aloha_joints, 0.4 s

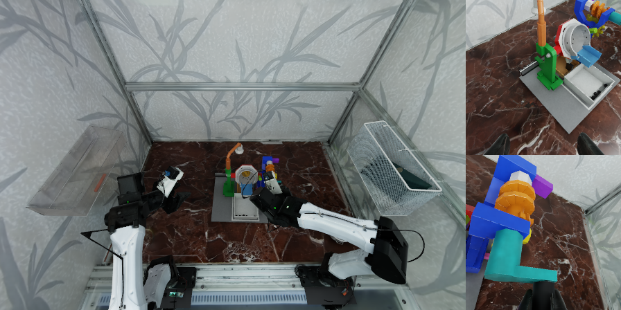R joints 55 81 57 -37 61 20, 293 -142 195, 84 -32 -44, -3 -84 54, 15. L joints 15 51 60 -57 45 38, 238 241 279, 63 -56 -54, -67 -74 -1, 54. Camera -111 61 894, 64 -1 -77, -1 -100 0
[0.258, 0.894, 1.055, -0.999, 0.778, 0.666, 0.58, 0.956, 1.417, 0.998, -0.638, 1.056, 0.354, 0.16]

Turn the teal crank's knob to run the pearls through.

[0.258, 0.894, 1.055, -0.999, 0.778, 0.666, 0.59, 1.027, 1.522, 1.185, -0.782, 1.099, 0.469, 0.00]
